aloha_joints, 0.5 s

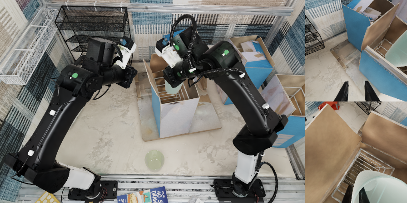R joints 45 108 141 -83 3 1, 315 -8 358, 48 42 -77, 67 -74 1, 9. L joints -28 80 102 -59 3 3, 328 121 370, 67 -43 -61, -53 -85 1, 25. Camera -138 40 861, 56 1 -83, -1 -100 -2
[-0.486, 1.391, 1.778, -1.025, 0.059, 0.044, 0.27, 0.794, 1.886, 2.468, -1.452, 0.046, 0.022, 0.10]

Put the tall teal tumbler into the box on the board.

[-0.486, 1.391, 1.778, -1.025, 0.059, 0.044, 0.27, 0.756, 1.876, 2.176, -1.277, 0.028, 0.016, 0.00]
